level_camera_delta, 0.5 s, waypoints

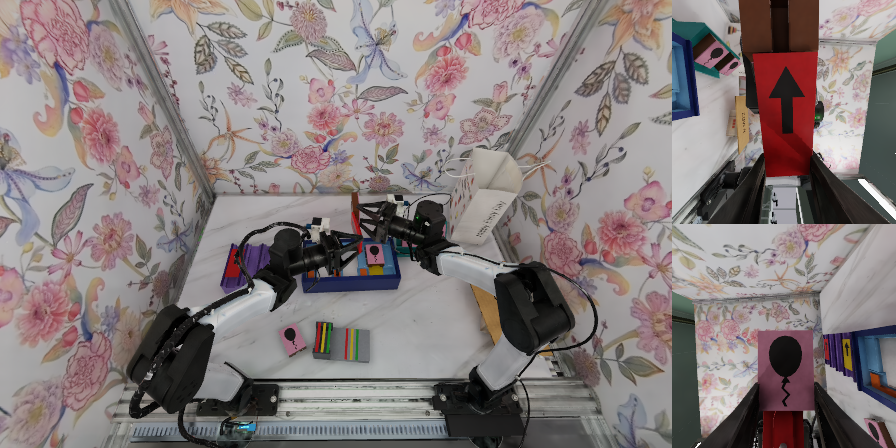R 68 608 539, -89 3 45, 0 100 -6, 53. L 52 598 430, 94 2 35, 0 -100 5, 43. Camera 881, 0 77 64, 100 0 0

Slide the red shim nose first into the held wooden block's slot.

R500500500500500500487 L497502504499498500487
